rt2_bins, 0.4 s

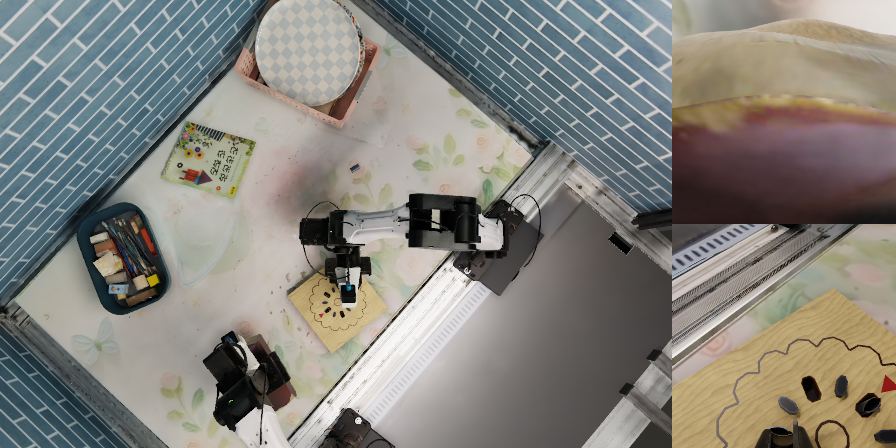R 186 1 44, -54 66 -52, 78 63 -2, 12. L 238 251 98, -2 1 -100, -34 -94 0, 74. Camera 239 -26 1283, 6 -7 -100, -80 -60 0

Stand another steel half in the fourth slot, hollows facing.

0 129 128 133 131 128 126 231 128 128 128 128 128 128 163
